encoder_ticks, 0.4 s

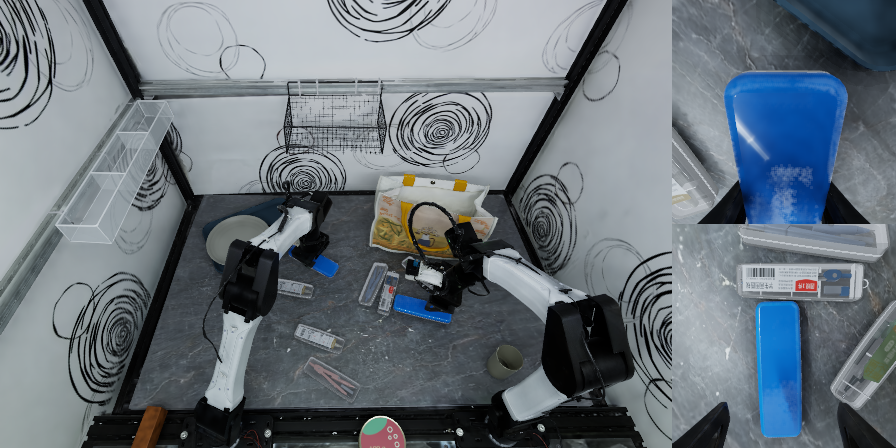R joints 11 91 62 -50 -18 -59, 294 -192 89, 12 34 -93, 95 -32 0, 77. L joints -23 135 114 -64 -3 -80, 444 126 43, 11 1 -99, 84 -54 9, 50. Camera -129 60 892, 64 -1 -77, -2 -100 0
2171,3085,2749,1475,1839,1377,77,1786,3579,3347,1316,2018,1143,50

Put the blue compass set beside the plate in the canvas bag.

2172,3099,2747,1466,1845,1364,77,1649,3281,3120,1731,1816,1259,8
